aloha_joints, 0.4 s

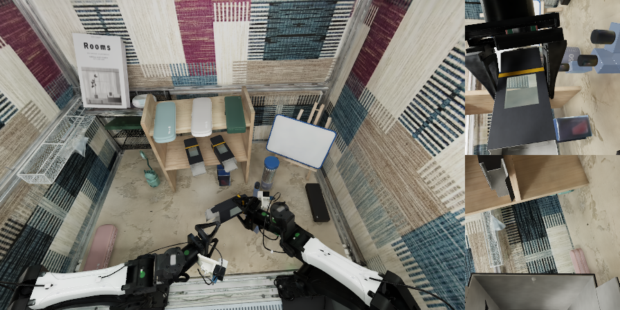R joints 39 53 24 18 -15 96, 240 -63 216, 58 79 -19, -26 -5 -97, 61. L joints -81 49 30 4 -32 77, 138 15 229, 64 -72 -26, -24 13 -96, 92. Camera -83 -31 900, 64 -4 -77, -6 -100 0
[-1.405, 0.863, 0.516, 0.061, -0.555, 1.343, 1.00, 0.689, 0.926, 0.424, 0.311, -0.262, 1.683, 0.66]

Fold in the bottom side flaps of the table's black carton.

[-1.320, 0.903, 0.500, 0.253, -0.493, 1.366, 1.00, 0.684, 0.912, 0.411, 0.391, -0.257, 1.698, 0.63]
